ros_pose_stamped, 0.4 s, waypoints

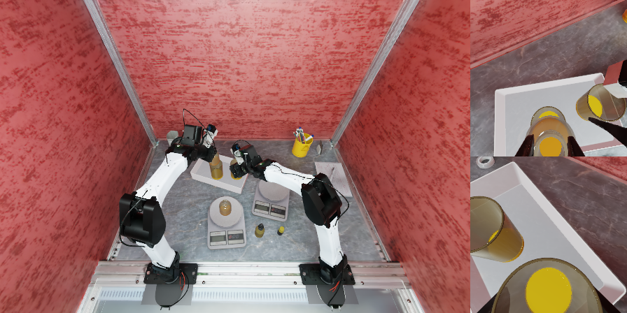R 452 46 110, 58 43 -69, 59 -81 0, 66. L 450 160 227, 64 -36 -68, -49 -87 -1, 26. Camera -129 55 872, 65 0 -76, 0 -100 0
right_pose: {position: {x: 0.4516, y: 0.0461, z: 0.1102}, orientation: {x: -0.875, y: -0.283, z: -0.374, w: 0.123}}
right_gripper: {position: 0.0659}
left_pose: {position: {x: 0.4502, y: 0.1600, z: 0.2273}, orientation: {x: 0.885, y: -0.235, z: 0.389, w: 0.099}}
left_gripper: {position: 0.0260}

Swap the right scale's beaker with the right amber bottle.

right_pose: {position: {x: 0.4544, y: 0.0462, z: 0.0883}, orientation: {x: -0.879, y: -0.273, z: -0.374, w: 0.115}}
right_gripper: {position: 0.0517}
left_pose: {position: {x: 0.4498, y: 0.1597, z: 0.2262}, orientation: {x: 0.886, y: -0.237, z: 0.386, w: 0.101}}
left_gripper: {position: 0.0123}
